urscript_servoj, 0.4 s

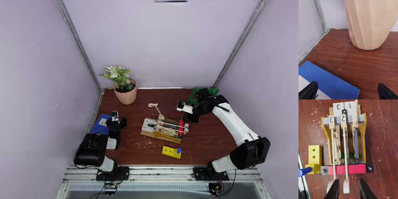R joints 15 86 84 -72 -29 -54, 278 -150 215, 10 52 -85, 95 -29 -6, 28. L joints -3 87 13 58 -14 1, 358 325 95, 94 19 -28, 17 -98 -8, 86. Camera -123 67 884, 64 1 -77, 0 -100 -1
servoj([0.2619, 1.5001, 1.4616, -1.2633, -0.5002, -0.9445]) # right
rq_move(173) # right
servoj([-0.0604, 1.5133, 0.2222, 1.0088, -0.2387, 0.0198]) # left
rq_move(0) # left

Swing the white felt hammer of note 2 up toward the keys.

servoj([0.1281, 1.3841, 1.2379, -1.2314, -0.4754, -1.1630]) # right
rq_move(171) # right
